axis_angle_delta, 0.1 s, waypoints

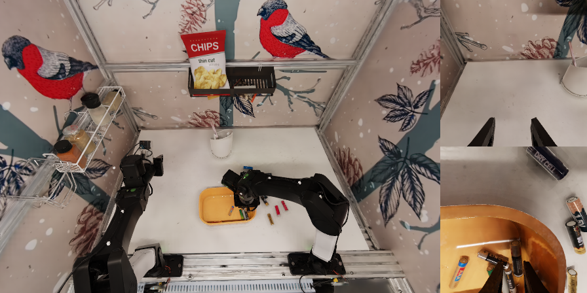R 234 -59 40, 15 -11 -98, 1 -99 12, 20. L 366 323 213, 92 -6 -39, -6 -100 1, 37. Camera -109 55 858, 63 0 -77, -1 -100 -1

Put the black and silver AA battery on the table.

right position: 0.0 -0.2 -0.6; rotation: -0.64 0.20 0.75 3.2; gripper: 2.1
left rotation: -0.91 0.22 0.36 0.4
